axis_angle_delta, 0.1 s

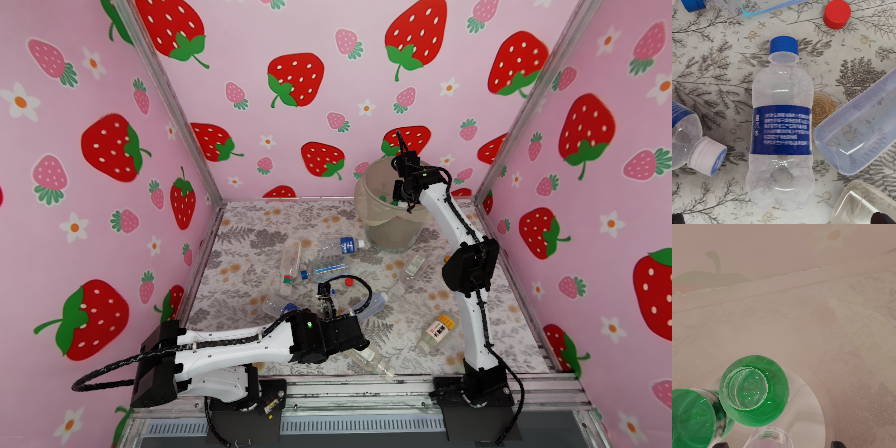R 566 -191 212, 61 -18 -77, -25 -97 2, 47. L 148 95 144, 58 -5 -81, -8 -100 0, 84. Camera -118 62 883, 64 0 -77, -1 -100 -1

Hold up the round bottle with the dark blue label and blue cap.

right position: -0.8 -0.2 4.4; rotation: 0.32 -0.95 0.00 4.8; gripper: 4.8
left position: -0.5 0.1 -3.6; rotation: 0.09 0.99 -0.12 10.8; gripper: 8.5
